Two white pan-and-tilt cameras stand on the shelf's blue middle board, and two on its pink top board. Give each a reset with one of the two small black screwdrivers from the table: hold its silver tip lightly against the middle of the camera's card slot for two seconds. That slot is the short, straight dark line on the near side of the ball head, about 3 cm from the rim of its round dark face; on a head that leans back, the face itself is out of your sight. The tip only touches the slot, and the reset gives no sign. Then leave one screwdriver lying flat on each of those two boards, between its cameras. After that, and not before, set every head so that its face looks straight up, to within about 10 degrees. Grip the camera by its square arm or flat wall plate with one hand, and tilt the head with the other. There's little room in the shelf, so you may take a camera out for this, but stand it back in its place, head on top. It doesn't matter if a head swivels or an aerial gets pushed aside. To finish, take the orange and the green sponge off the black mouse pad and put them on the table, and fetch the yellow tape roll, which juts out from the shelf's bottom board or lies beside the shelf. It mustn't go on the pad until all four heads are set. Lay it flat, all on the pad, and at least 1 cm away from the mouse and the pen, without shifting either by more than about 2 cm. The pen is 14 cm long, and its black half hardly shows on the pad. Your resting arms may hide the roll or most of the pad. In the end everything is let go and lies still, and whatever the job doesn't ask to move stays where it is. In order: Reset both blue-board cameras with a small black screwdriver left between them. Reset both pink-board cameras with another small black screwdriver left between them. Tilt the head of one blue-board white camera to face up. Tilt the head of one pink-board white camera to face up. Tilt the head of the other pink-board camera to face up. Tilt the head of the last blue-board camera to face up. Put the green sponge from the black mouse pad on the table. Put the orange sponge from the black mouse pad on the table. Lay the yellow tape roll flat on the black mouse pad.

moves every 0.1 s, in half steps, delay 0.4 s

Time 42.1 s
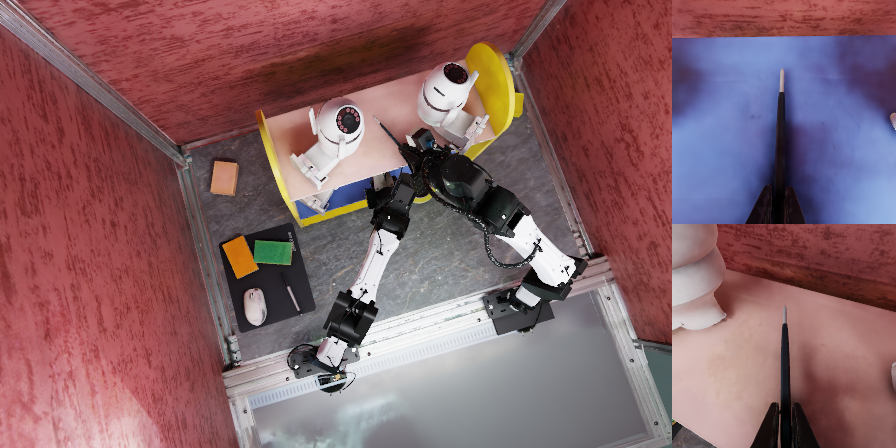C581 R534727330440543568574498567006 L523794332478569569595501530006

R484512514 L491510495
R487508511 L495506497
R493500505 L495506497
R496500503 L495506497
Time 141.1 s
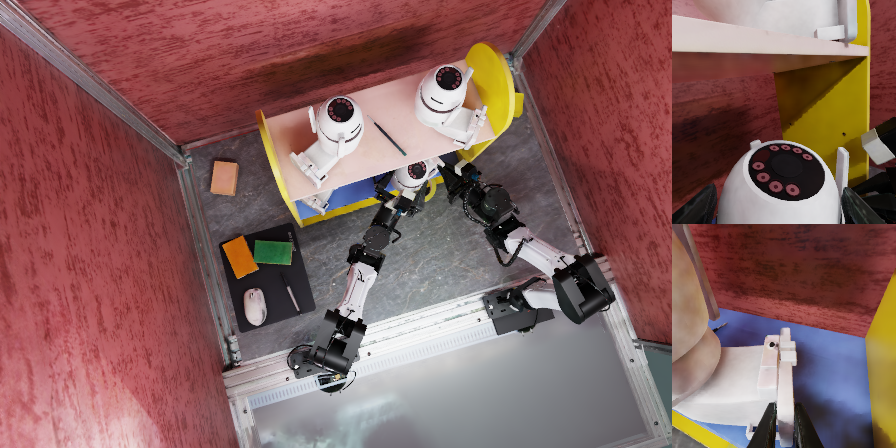C581 R569785338436517575576498565009 L543754324547481586588512455077

L497506501489504483500
L497508501490502488500
L500508500493502492500
L500508500494502495500
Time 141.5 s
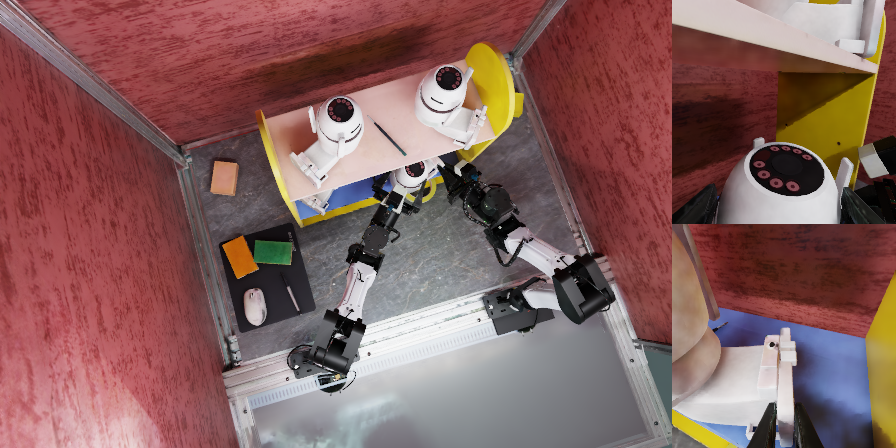C581 R569785337436518575576498565009 L542754325546481587588495452077

L500506500496502495500
L500508500
L500506500
L499502497498500499515
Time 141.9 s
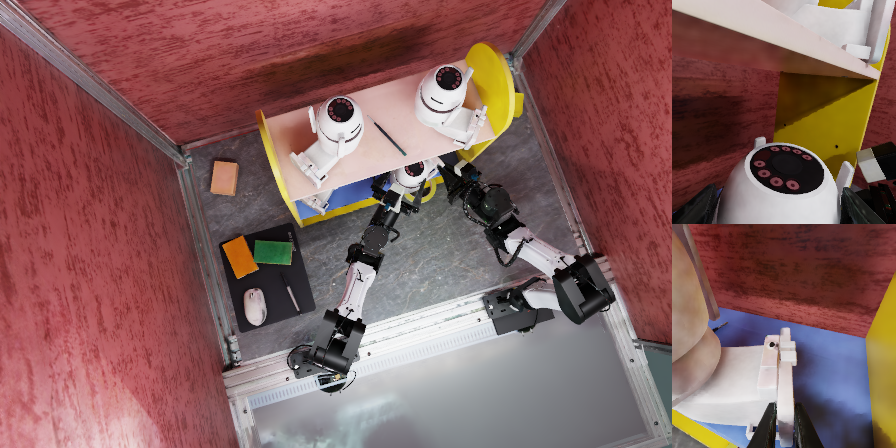C581 R569785337436518575576498565009 L542754325546481587587490452077

L498498495497502501515
L490492481500500500510
L478480468
R498500499503496495492 L466482448506496501500
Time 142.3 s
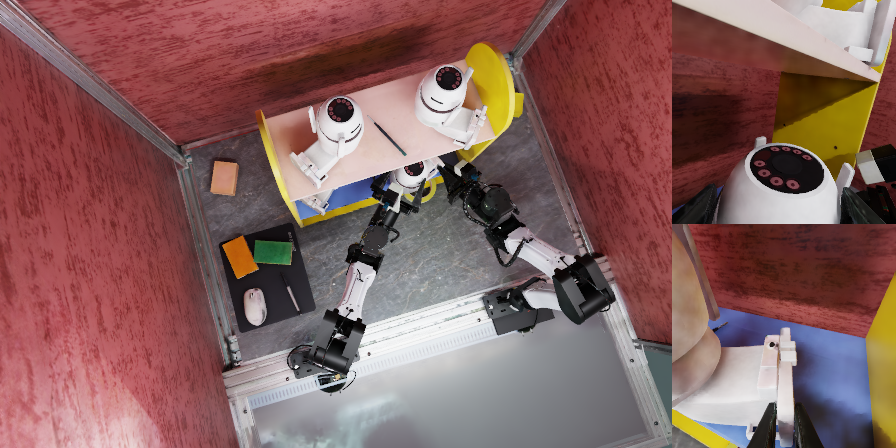C581 R569785337436518575576498565009 L542754325546481587587488451079

R498500499503496495492 L458480435509496500500
R498500499503496495492 L457484439509494500500
R498500499503498495492 L459484449512494499500
L465480459512494499500
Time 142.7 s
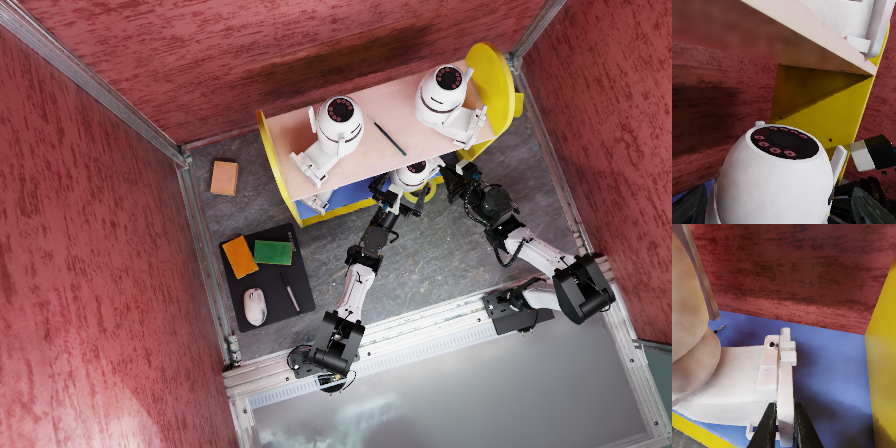C581 R570785338437518576577501564009 L542756323548484586585485450091

L469482465512494499500
L475476475513492500500
L479470484514492499500
L482466491514492499500
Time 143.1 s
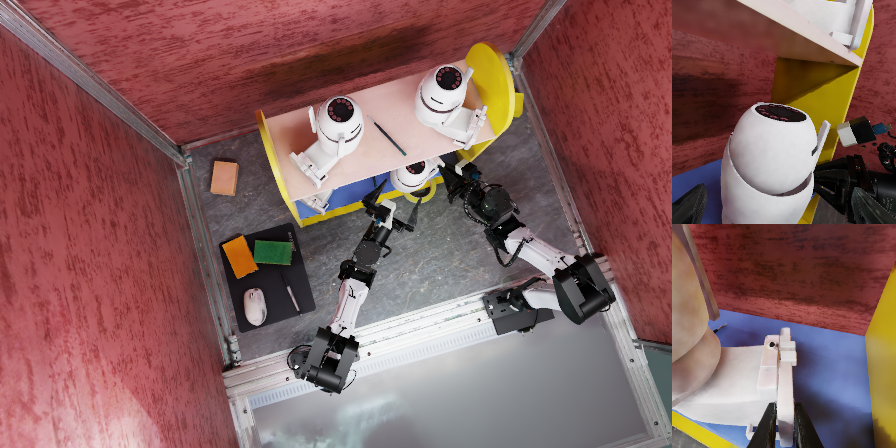C581 R570785337437518575577500564009 L538759314549486586585485449091

L481466492514492499500
L481468492514492499500
L481468492514492499500
L483472493512494499500
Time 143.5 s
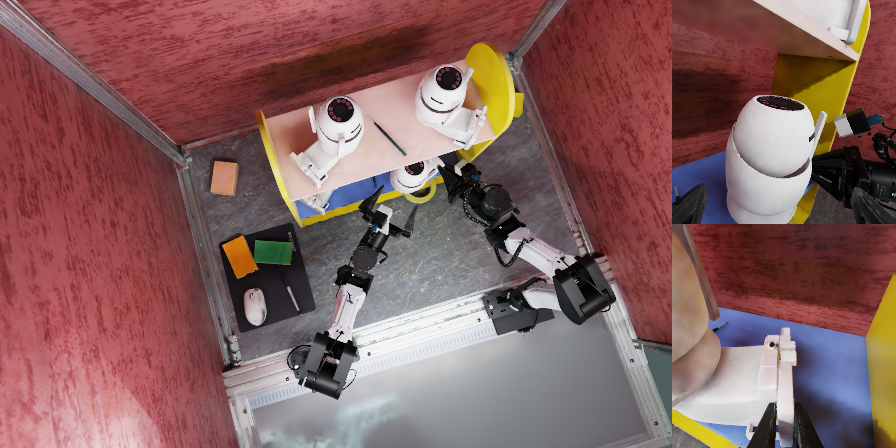C581 R569785337436518575576499565009 L537760311549487586585484449091

L487478495509494500500
L491490500505496503500
L496502503
L498508504
